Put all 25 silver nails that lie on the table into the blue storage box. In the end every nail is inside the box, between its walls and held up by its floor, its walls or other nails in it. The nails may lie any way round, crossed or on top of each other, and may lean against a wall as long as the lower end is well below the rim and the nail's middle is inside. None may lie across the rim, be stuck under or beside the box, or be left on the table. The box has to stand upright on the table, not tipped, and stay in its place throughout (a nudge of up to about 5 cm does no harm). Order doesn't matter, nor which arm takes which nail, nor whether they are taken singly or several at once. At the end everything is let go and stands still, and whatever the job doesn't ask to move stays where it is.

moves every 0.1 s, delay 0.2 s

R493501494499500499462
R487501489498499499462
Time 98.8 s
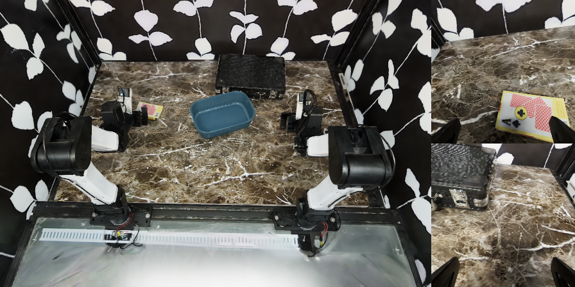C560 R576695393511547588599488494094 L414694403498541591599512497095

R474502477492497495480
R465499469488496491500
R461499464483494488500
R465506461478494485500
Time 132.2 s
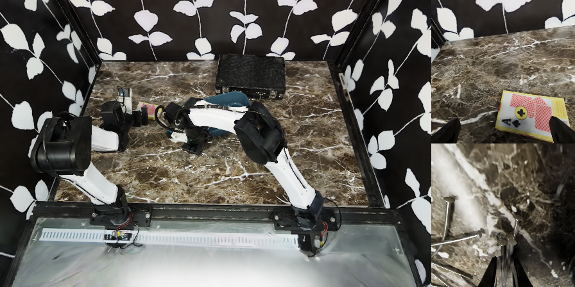C560 R481711359504600499536499593013 L414694403498541591599512497095

R497500501500500502489
R496494499
R496487498
R495469496500497503490
R494452495500494505490
R493432499505490514490
R489415504511487524490
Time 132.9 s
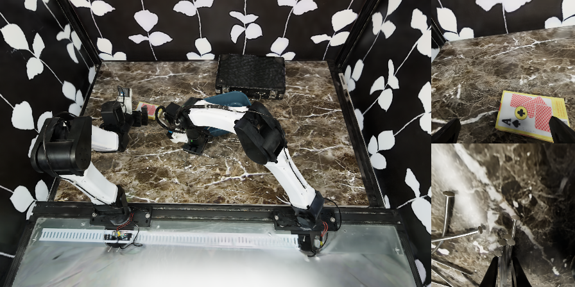C560 R482710358506600497536500593011 L414694403498541591599512497095

R495411521516484529490
R499415537519482531490
R508439561520480527490
R516461574520477521490
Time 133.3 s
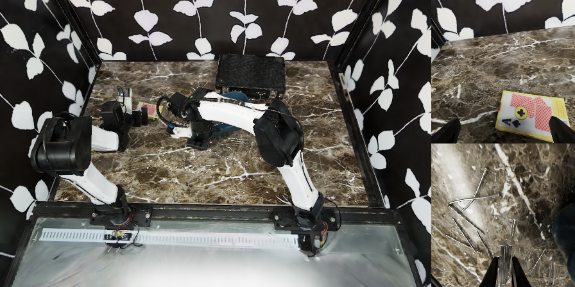C560 R485694357495600502525499597011 L414694403498541591599512497095

R516479576519475515490
R514486573518473513490
R505507559510472508490
R497526548503471503490
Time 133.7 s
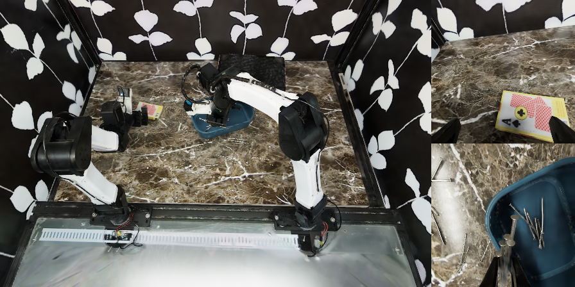C560 R498687378480597512512491599011 L414694403498541591599512497095

R488532531497474500490
R487530516494478499490
R487515506495484501490
R488504504498489503490
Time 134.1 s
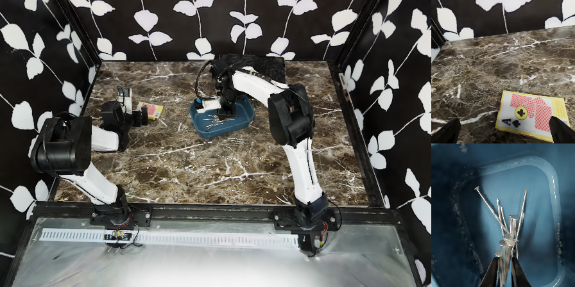C560 R503702392482598503491495599011 L414694403498541591599512497095

R489495505500493504490
R488493506502495505490
R488493507502497505490
R488492507503498506490
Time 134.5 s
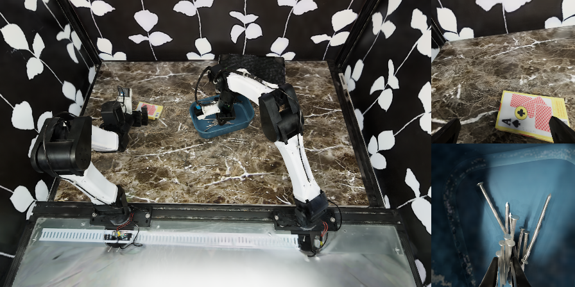C560 R502708391485599494481503598011 L414694403498541591599512497095

R488492507503498506490
R488492507503498506490
R488492507503498506490
R488492507503498506490
R489492507503498506490
R490493507503499505490
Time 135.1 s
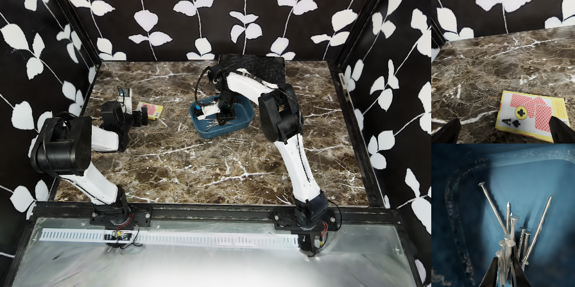C560 R502708391485599494480503598011 L414694403498541591599512497095

R493494506502500503490
R496495504
R499497502
hold
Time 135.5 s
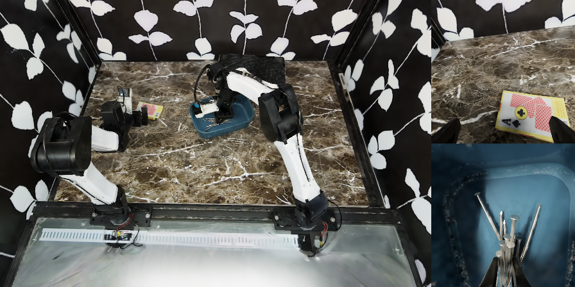C560 R499707393480598496479500598011 L414694403498541591599512497095

R502500499
R502500499
R502499499
R502500499
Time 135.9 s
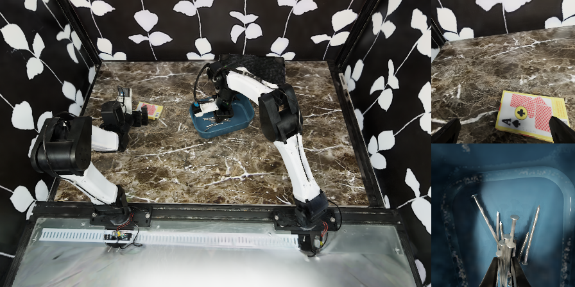C560 R499706393480598496479500598011 L414694403498541591599512497095

R502500499
hold
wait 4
R500498500501500500540
R500497500501500500540
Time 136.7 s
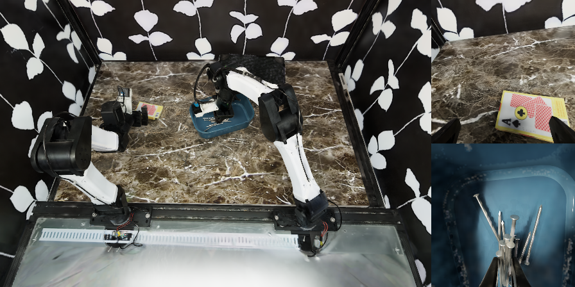C560 R499706393480598495479500598011 L414694403498541591599512497095

R500491500502501500540
R500484501503501501515
R500463501510505505508
R499442501516509510500
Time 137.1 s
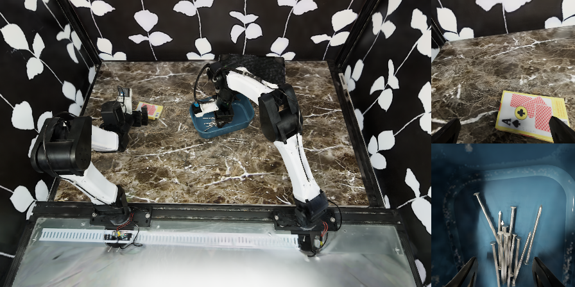C560 R499706393480598495479500598058 L414694403498541591599512497095

R501425493519512512500
R499415491521514513500
R503438474511513505500
R509467456499513496500
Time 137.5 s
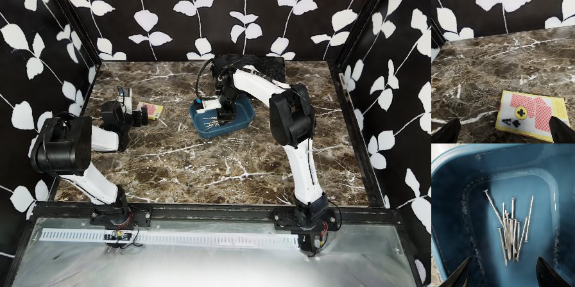C560 R501694390476597507487490599063 L414694403498541591599512497095

R518501438488514486500
R527521424480516479500
R530534429483517478500
R528537439488518481500
